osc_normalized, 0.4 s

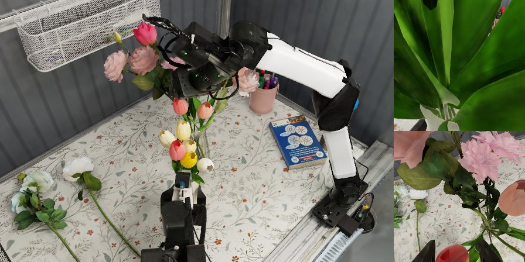R 391 -48 340, 67 4 -74, -20 -95 -24, 44. L 276 46 130, 64 -74 -22, -75 -66 0, 59. Camera -115 385 891, 50 -48 -72, -69 -72 0

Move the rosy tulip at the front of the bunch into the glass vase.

[-0.011, -0.001, 0.010, 0.000, -0.007, 0.001, 0.04, 0.000, 0.000, 0.000, 0.000, 0.000, 0.000, -0.24]
